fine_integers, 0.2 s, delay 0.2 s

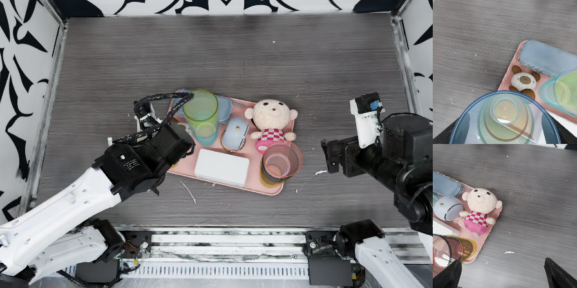R 210 -251 257, 63 17 -75, 25 -97 0, 89. L 245 170 172, 63 14 -77, 20 -98 -1, 81. Camera 2 1 873, 31 3 -95, 0 -100 -3
21040,-25090,25682,-28356,-3631,-10591,8884,24545,17036,17177,-28651,-2807,-10373,8111

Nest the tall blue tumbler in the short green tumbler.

21062,-25105,25690,-28363,-3627,-10604,8998,24635,16757,17015,-28807,-2911,-10402,9000
